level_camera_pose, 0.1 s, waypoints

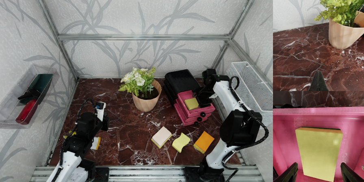R 376 709 504, -5 98 20, 24 21 -95, 75. L -168 675 394, 27 43 86, 95 -1 -30, 0. Camera 882, 0 77 64, 100 0 0
R594677376495598520524521405075 L458669349527543586595499470000

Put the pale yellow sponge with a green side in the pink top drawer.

R593678382490593536524537410076 L458669349527543586595500470000
